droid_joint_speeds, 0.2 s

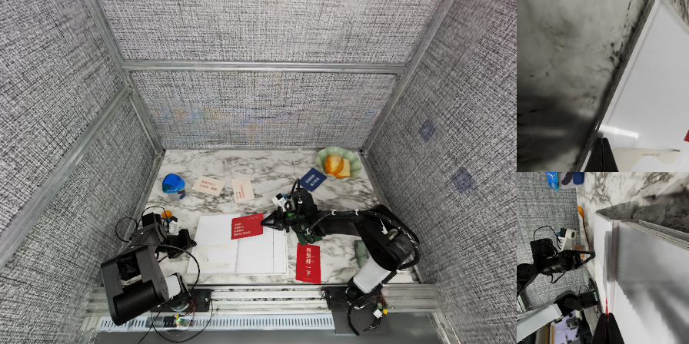R joints 34 96 39 22 -49 62, 247 12 92, 3 92 -40, -1 -40 -92, 1. L joints 27 74 27 -40 34 -1, 194 294 20, 30 -49 -82, 35 -74 57, 0. Camera -141 52 868, 64 -2 -77, -2 -100 2

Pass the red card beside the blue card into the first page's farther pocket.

[0.00, 0.00, 0.00, 0.00, 0.01, 0.01, 1.00, -0.02, 0.00, 0.02, -0.02, -0.04, -0.02, 1.00]
